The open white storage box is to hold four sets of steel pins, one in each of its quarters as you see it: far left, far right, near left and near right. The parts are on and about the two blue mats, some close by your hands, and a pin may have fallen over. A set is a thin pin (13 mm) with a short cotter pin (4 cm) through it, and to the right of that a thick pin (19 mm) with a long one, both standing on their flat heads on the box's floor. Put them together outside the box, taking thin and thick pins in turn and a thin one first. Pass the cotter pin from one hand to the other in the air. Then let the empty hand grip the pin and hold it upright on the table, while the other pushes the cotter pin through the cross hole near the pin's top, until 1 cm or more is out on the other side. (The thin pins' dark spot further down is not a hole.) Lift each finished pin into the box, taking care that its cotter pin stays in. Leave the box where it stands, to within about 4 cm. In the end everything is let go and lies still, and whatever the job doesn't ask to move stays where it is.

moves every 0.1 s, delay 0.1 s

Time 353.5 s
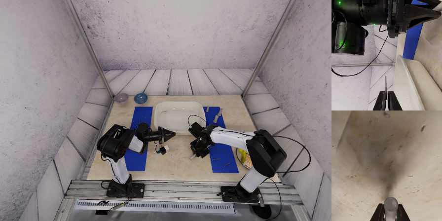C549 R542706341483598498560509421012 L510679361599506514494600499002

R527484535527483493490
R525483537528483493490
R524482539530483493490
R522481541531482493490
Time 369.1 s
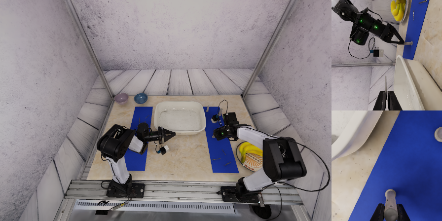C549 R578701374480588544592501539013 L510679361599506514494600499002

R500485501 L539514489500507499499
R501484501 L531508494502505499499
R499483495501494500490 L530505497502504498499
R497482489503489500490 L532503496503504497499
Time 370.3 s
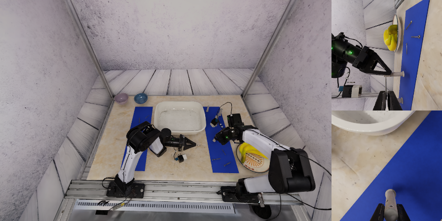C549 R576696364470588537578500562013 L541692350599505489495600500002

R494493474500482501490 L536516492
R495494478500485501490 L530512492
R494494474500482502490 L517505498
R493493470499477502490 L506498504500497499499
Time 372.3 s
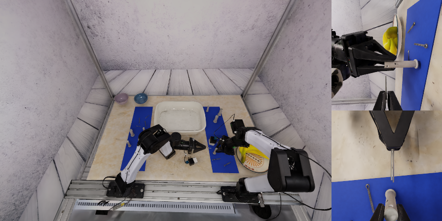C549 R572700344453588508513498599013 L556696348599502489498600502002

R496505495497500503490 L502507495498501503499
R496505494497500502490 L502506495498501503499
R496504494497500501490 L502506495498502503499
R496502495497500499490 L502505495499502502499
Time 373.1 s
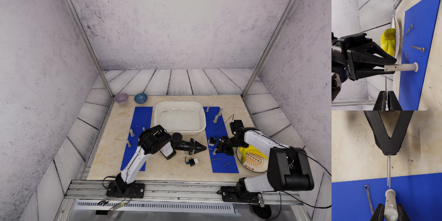C549 R572701344454588508513498599013 L557698347599504488496600500002

R497502495497500500490
R497502495497500500490
R497502495497500500490
R497502495497500500490
R497502495497500500490
R497502495497500500490
R497502495497500500490
R497502495497500500490
R497502495497500500490
R497502495497500500490 L502500500
R497502495497500500490 L504500501
R497502495497500500490 L505501501
R497502495497500500490 L507501501
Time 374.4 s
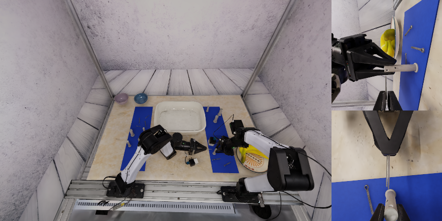C549 R572701344454588508513498599013 L557698346599504488497600501002

R497502495497500500490 L507503501
R497502495497500500490 L507503501
R497502495497500500490 L507503502
R497502495497500500490 L506503503
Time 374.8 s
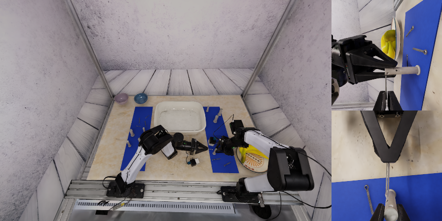C549 R572701344454588508513498599013 L559698346599503487497600501002

R497502495497500500490 L505502503
R497502495497500500490 L503502503
R497502495497500500490 L502502503
R497502495497500500490 L502502503
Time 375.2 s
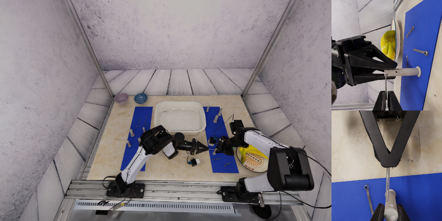C549 R572701344454588508513498599013 L560698346599503486497600501002

R497502495497500500490 L502502503
R497502495497501500490 L502502502
R497502495497500500490 L501501502
R497502495497500500490
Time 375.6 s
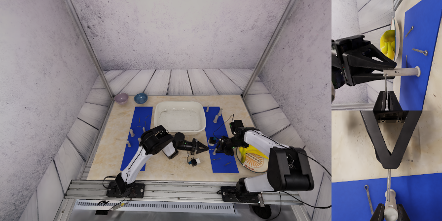C549 R572701344454588508513498599013 L560698346599504487496600501002

R497502495
R497502495497500500490
R497502495
R497502495
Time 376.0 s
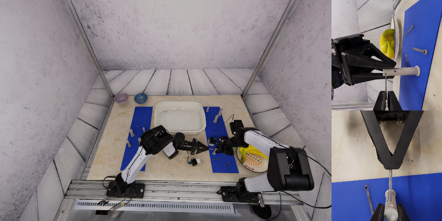C549 R572701344454589508513498599013 L560698347599504487496600501002

R497502495
R496502495497500499490
R496502495497500497490
R495502495497500495490
R495502495496501494490
R494503496496501492490
R493503496495501490490
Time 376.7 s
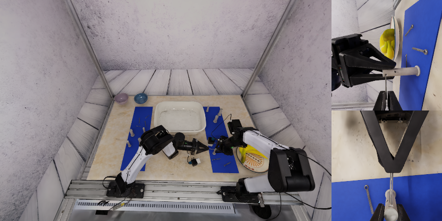C549 R572701344459591508513497599013 L560698347599504487496600501002

R494503496495501493490
R496503495495502496490
R497504495496502500490
R497504495496502500490
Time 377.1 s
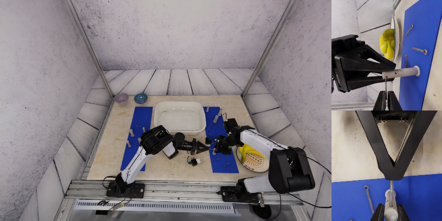C549 R571701345466594507512497599013 L560698347599504487496600501002

R497503495496501500490
R497504495496501500490
R497503495497501500490
R498503495497500501490
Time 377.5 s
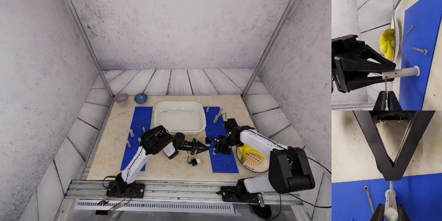C549 R571701345466594507513498599013 L560698347599504487496600501002

R498503495497500501490
R497503495497500501490
R498503495497500501490
R498503495497500501490
R498503495497500501490
R498503495497500501490 L502500499
R498503495497500501490 L504500499
R499503495497500503490 L506500499
R500503495498500506490 L508500498
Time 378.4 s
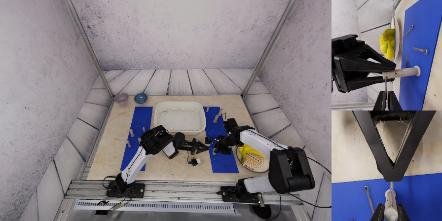C549 R571701345466594507514498599013 L560698347599504487496600501002

R501503495498500510490 L509500498
R502503495499499512490 L511500498
R501503494499498512490 L512500497
R501503494500497511490 L512500497
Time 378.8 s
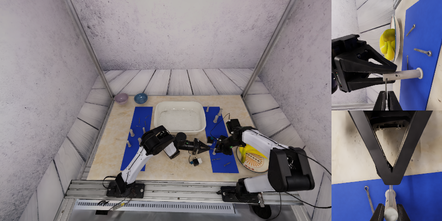C549 R571701345459591507516500599013 L563698347599504487496600500002

R500502494500497508490 L509501498
R499502494500497506490 L509501498
R499502495499497503490 L510501498
R498502495499498503490 L509501498
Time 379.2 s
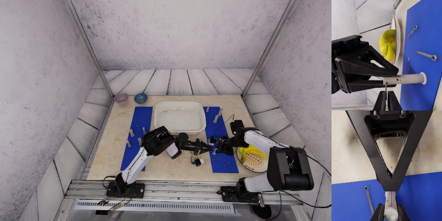C549 R572701345453588508516500599013 L565698346599504487496600500002

R498502495499498502490 L508501498
R498502495499498502490 L508500498
R498502495 L506500498
R498502495 L504500499
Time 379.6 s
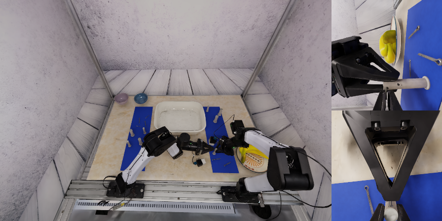C549 R572701345452588508515499599013 L568698346599504487496600500002

R498502495 L502500499
R498502495 L502500499
R498502495 L502500499
R498502495 L502500499
R498502495
R498502495
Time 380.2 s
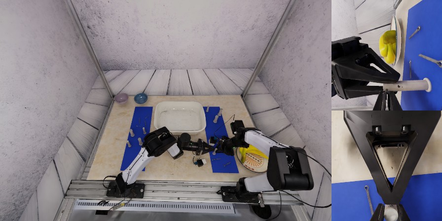C549 R572701345452587508514499599013 L568698346599504487496600500002

R498502495
R498502495
R498502495
R498502495
R498502495
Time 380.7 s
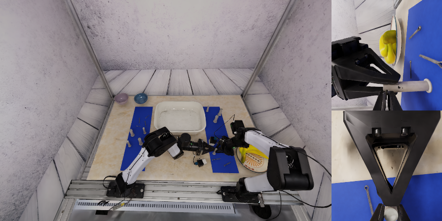C549 R572701345452587508514499599013 L569698346599504488496600501002

R498502495 L500500500500500500517
R498502495 L500500500500500500517
R498502495 L500500500500500500513
R498502495
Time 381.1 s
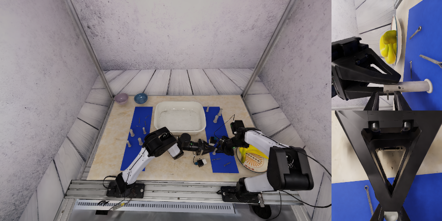C549 R572701345452587508514499599013 L569698346599504488496600501017

R498502495
R498502495
R498502495 L498501501499500500506
R498502495 L497501501499500500506
R498502495 L494501501500500500508
R498502495 L492502501500500501505
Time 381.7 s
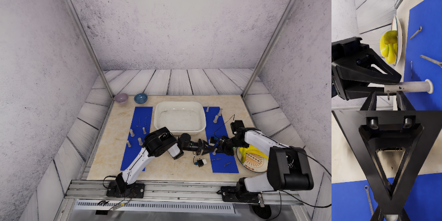C549 R572701345452587508514499599013 L569698346599503488497600501024

R498502495 L489503501
R498502495 L486503500
R498502495 L483501502
R498502495 L481498503
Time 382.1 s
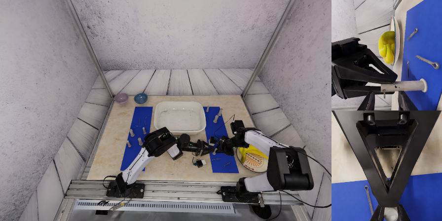C549 R572701345452587508514499599013 L567700345599505488495600499027

R498502495 L476495504
R498502495 L471493504
R499496496 L465482501502497498492
R500491497 L460473499502494498492
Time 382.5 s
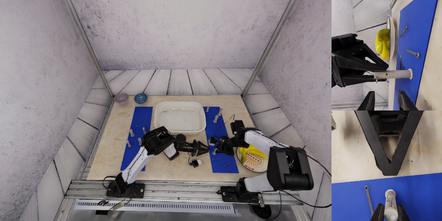C549 R572701345452587508514499599013 L560702346599506489494600498026

R501488498 L463468497502492498494
R496471505499504507490 L462458499504489497494
R491453514501509513490 L457455501504486497495
R486439525503514517490 L450455502504483497500
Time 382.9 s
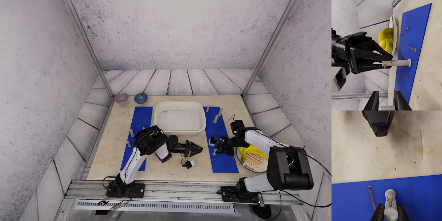C549 R571699344450586506514501599013 L548696343600507496493600497016

R483433530505517519490 L448455503504482497500
R481438531504518517490 L464468505503487498500
R481444530504518516490 L480481505503492499500
R483452529503517513490 L493495506501495500500
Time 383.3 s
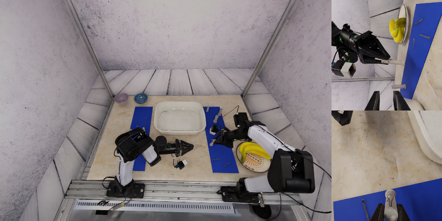C549 R567685353439578516527501596013 L535683343599504510496600499015

R482455534505517511490 L494503504499497502500
R481454540507518510490 L495503503499497502500
R482455543508518509490 L495503502
R482459547509519507490 L495501501
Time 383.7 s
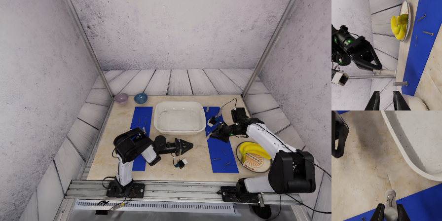C549 R561678360435572524540506592013 L534683344599504512496600499015

R483463551508520505490 L496498501
R485468552508521504490 L498495501
R486472556508522502490 L500496501
R487474559509523501490
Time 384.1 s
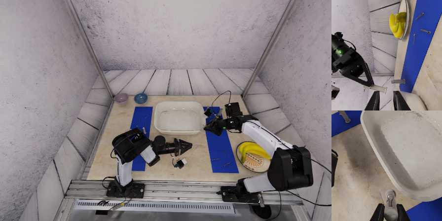C549 R554673369436569532551507586013 L533683344599505514495600498015

R488473560509523501490
R488476561510523501490
R488477561511524501490
R488478560511523501490
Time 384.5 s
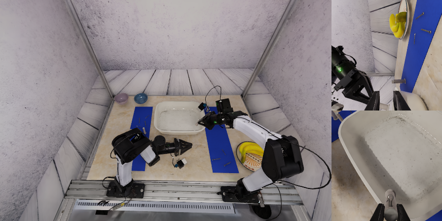C549 R548675382442571541564508577013 L533683344599505514495600499015

R488480560511523501490
R489480562511524501490
R490480560512523501490
R490484559511523500490
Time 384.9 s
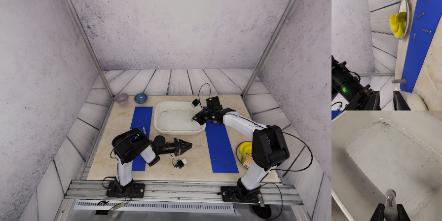C549 R542680394451573548575506566013 L533683344599505514495600499015

R490486558510523500490
R491487557510523500490
R492490554508523499490
R493493551506523498490
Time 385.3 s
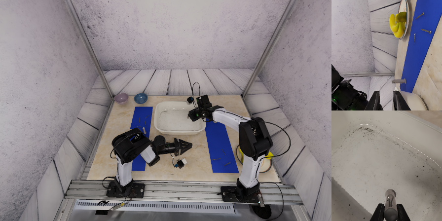C549 R536687405462575553584504554013 L533683344599505514495600499015

R495492547505522498490
R499494538501520497490
R503495529499519497490
R505494525498517496490
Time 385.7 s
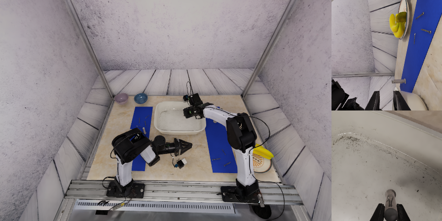C549 R532693415472579555591503542013 L533683344599505514495600499015

R505493520499515496490
R506488517501512497490
R507488513500511497490
R507486513500510497490
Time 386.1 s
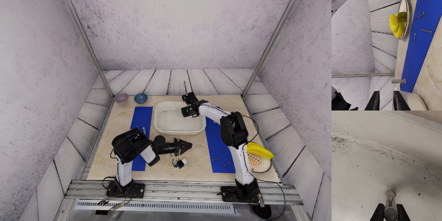C549 R531697418480584550594503534013 L533683344599505514495600499015

R506486515500510497490
R506488514500509497490
R506490512499509497490
R506491511499509496490
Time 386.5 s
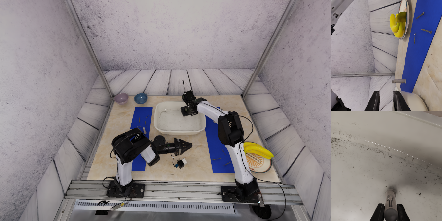C549 R531699419483587545595503530013 L533683344599505514495600499015

R506488510501508497490
R507485510503507497490
R507484509505506498490
R507484510506505498490
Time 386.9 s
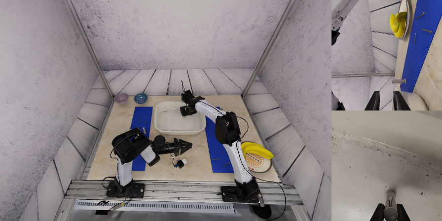C549 R531701419485590541596503527013 L533683344599505514495600499015

R506484511506505498490
R506484511506505498490
R506484511506505498490
R504486510505504499490
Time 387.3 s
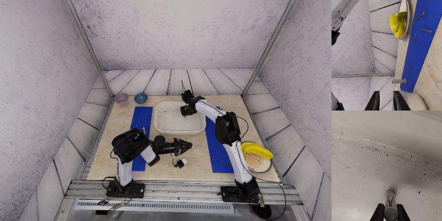C549 R532700420487590543597502525013 L533683344599505514495600499015

R502489507504502500490
R500493504
R500496501
R499497501
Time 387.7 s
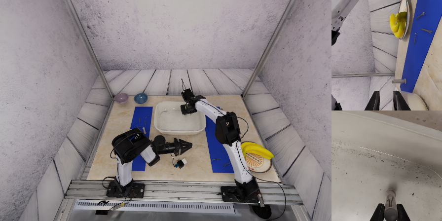C549 R533698422490588546597500523013 L533683344599505514495600499015

R499497501
R499497501
R499497501
R499497501
R499497500
R500497500
R500498500
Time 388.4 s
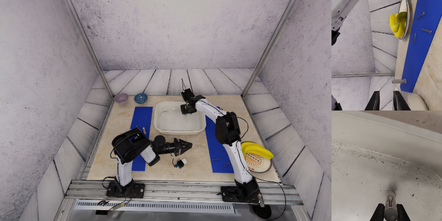C549 R533697422489588546597500523013 L533683344599505514495600499015

hold
R500498499
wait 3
R500498499
R499498499
R499497499
R499497500
R500497501
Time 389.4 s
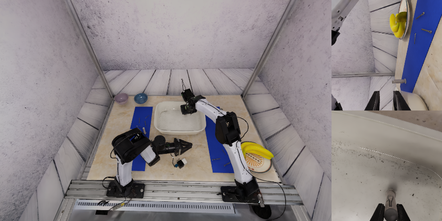C549 R533698422489588546597500523013 L533683344599505514495600499015

hold
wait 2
R500504500
R500508500
R500510500
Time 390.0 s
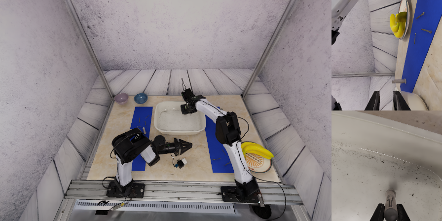C549 R533697422489588547597500523013 L533683344599505514495600499015

R500511500
R499508501
R499508501
R500507501
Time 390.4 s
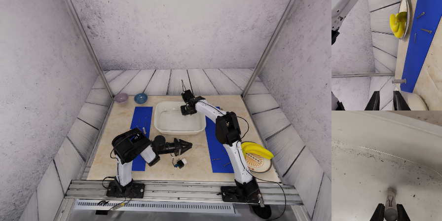C549 R533699422489588547597500523013 L533683344599505514495600499015

R500507501
R500506500500500500515
R500505500500500500515
R500506500499500499513
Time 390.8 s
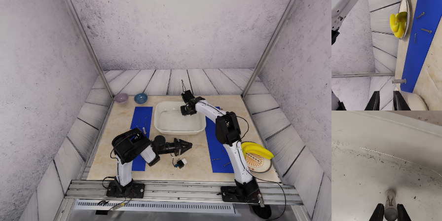C549 R533700422489587547597500523020 L533683344599505514495600499015

R501506498
R501506498
R502506498
R501498498
R501490498
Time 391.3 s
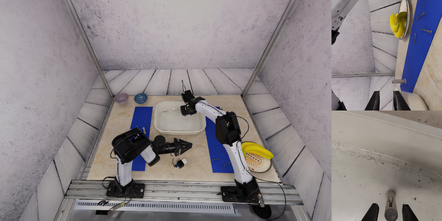C549 R533700422489587548597500523027 L533683344599505514495600499015

R500475499
R501464499
R508472484497494497500
R516487468494488494500
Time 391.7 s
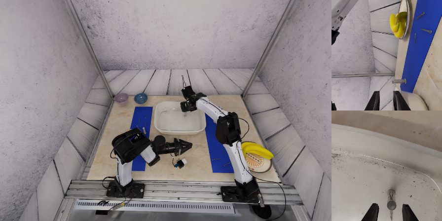C549 R532690424488586550597501523027 L533683344599505514495600499015

R520502460491486492500
R519500460493483493500
R520496462495481493500
R518497466495482494500
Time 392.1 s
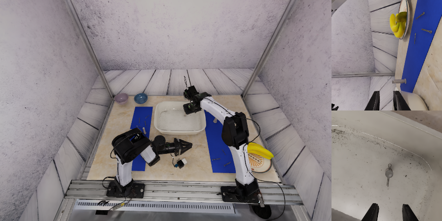C549 R536687414487589544594497533027 L533683344599505514495600499015

R517495467496481494500
R517496464496480494500
R517502463495482494500
R518501462494481494500
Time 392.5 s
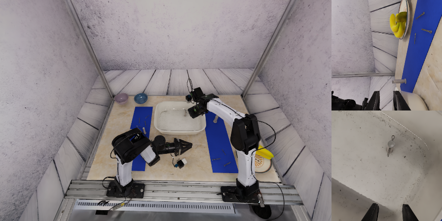C549 R543684402485592537586493550027 L533683344599505514495600499015

R519502461494480494500
R518504463494481494500
R519506459493480493495
R518507458493479493495
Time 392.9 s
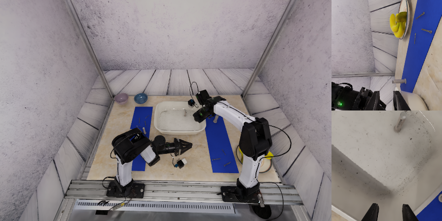C549 R549683391484593533576490564026 L533683344599505514495600499015

R517509460493481494500
R518511459492480493500
R519512458492479493500
R517513460492481494500
